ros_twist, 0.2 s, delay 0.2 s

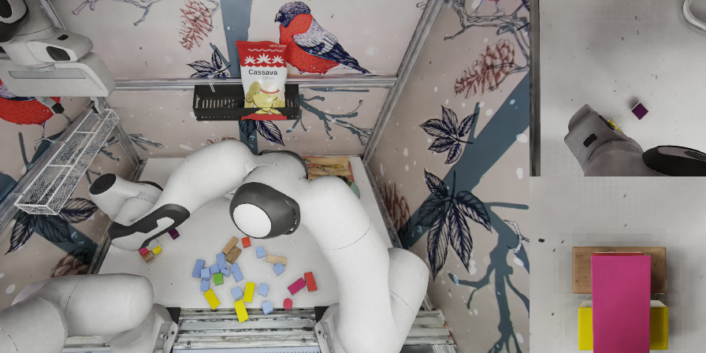R 270 353 128, 3 1 -100, 73 68 3, 35. L 339 353 578, -3 0 -100, -1 -100 0, 78. Camera -120 -58 881, 65 0 -76, -1 -100 0

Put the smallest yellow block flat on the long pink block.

right_twist: {linear: {x: 0.022, y: -0.097, z: -0.001}, angular: {x: 0.01, y: 0.01, z: 0.02}}
right_gripper: {position: 0.043}
left_twist: {linear: {x: 0.000, y: 0.000, z: 0.000}, angular: {x: 0.00, y: 0.00, z: 0.00}}
left_gripper: {position: 0.078}
